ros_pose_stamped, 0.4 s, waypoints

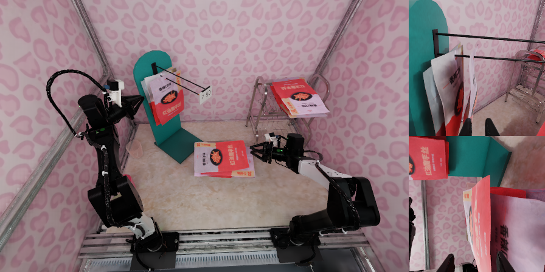R 343 -158 197, 40 89 -24, 0 -25 -97, 37. L 439 339 448, 75 -66 3, -66 -75 8, 14. Camera -145 95 870, 66 -2 -75, -3 -100 0
right_pose: {position: {x: 0.3430, y: -0.1577, z: 0.1969}, orientation: {x: -0.776, y: 0.125, z: -0.159, w: 0.598}}
right_gripper: {position: 0.0370}
left_pose: {position: {x: 0.4386, y: 0.3394, z: 0.4482}, orientation: {x: 0.662, y: -0.220, z: 0.659, w: 0.280}}
left_gripper: {position: 0.0142}

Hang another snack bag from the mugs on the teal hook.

right_pose: {position: {x: 0.3520, y: -0.1487, z: 0.1846}, orientation: {x: -0.777, y: 0.150, z: -0.162, w: 0.590}}
right_gripper: {position: 0.0358}
left_pose: {position: {x: 0.4386, y: 0.3393, z: 0.4486}, orientation: {x: 0.662, y: -0.220, z: 0.660, w: 0.280}}
left_gripper: {position: 0.0138}
